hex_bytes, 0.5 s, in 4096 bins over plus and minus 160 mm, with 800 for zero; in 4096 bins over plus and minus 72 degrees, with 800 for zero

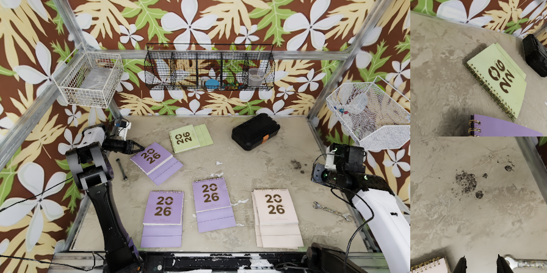R 432 629 322, 20 82 53, 94 0 -35, 29. L -314 750 524, 76 59 26, 63 -59 -50, 13. Camera 795, 0 78 63, 100 0 0

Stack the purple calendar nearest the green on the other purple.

800800800800800800B2D7F67FD80B8007FE802FFF
